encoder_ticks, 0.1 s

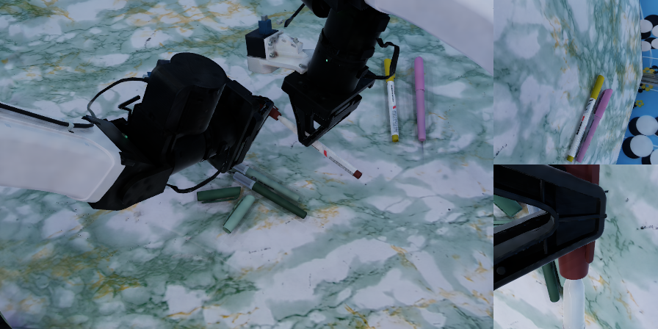R joints 36 123 107 -79 -17 -19, 291 -31 95, -25 19 -95, 76 -57 -31, 9. L joints -41 92 35 30 -4 -92, 326 30 91, 69 -53 -49, 39 -30 87, 12. Camera -109 9 707, 49 5 -87, 10 -100 0
2462,3453,3263,1147,1855,1833,9,1583,3100,2443,2387,2001,1005,12

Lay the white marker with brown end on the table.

2462,3453,3260,1151,1859,1835,0,1553,3102,2447,2384,1974,986,0
